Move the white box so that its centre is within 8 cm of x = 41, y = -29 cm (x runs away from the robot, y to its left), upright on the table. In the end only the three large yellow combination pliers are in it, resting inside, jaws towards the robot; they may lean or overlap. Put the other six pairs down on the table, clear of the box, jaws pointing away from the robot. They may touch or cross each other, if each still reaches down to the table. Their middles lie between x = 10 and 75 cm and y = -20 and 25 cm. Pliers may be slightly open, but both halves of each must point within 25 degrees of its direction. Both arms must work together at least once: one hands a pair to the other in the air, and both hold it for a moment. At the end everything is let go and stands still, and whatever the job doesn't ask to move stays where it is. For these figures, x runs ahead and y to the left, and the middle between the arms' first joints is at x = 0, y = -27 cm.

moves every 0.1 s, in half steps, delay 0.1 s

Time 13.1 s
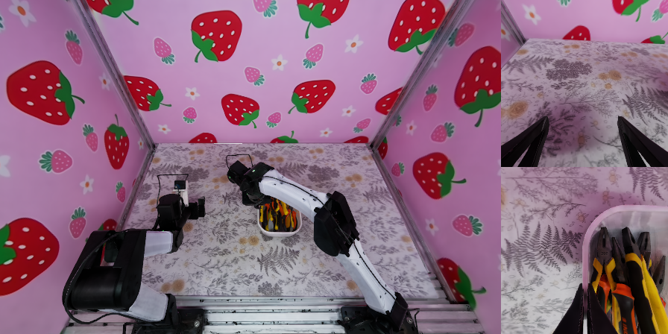C551 R507690356510594532599490498007 L440686356505551586600495498093

R439506502507502519494
R441506503505504518494
R441506503504504520494
R443506501506502521494
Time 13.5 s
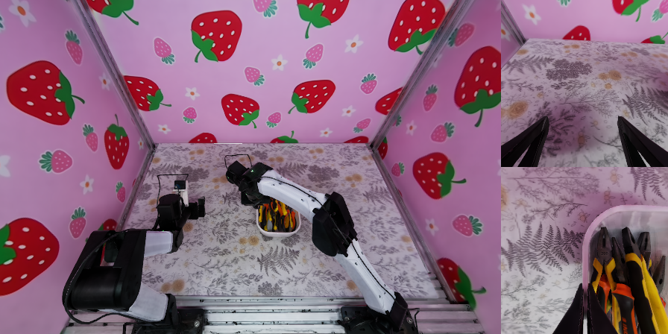C551 R506690356510594532599490497007 L440686356505551586600495498093

R445506502507502519494
R445506502507502519494
R453506502506502521522
R462504501506502521522
R484498499505500518517
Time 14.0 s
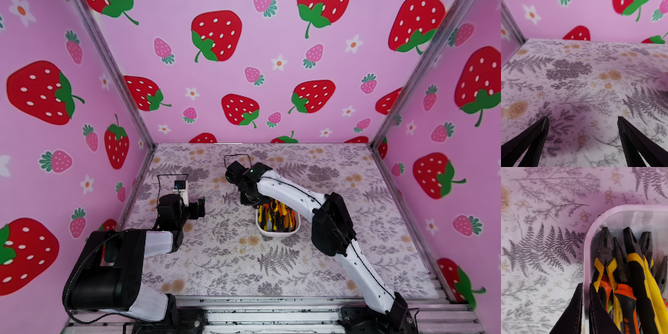C551 R504690356508594532600493497019 L440686356505551586600495498093

R515488498503502511500
R515450500501502509500
R508414507505502506500
R522396503500504513538
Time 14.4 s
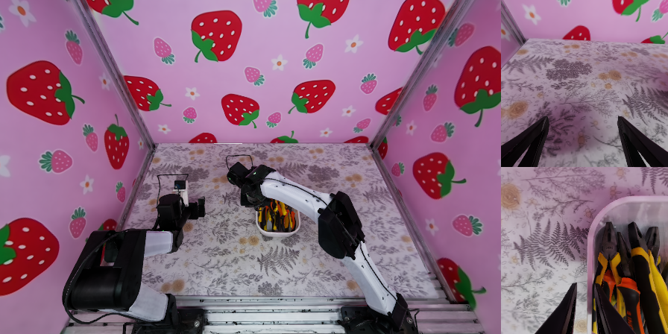C551 R504687354502594533600498497028 L440686356505551586600495498093

R543392490494508519538
R580416472481514536520
R602442460473518548500
R594482460469520560500
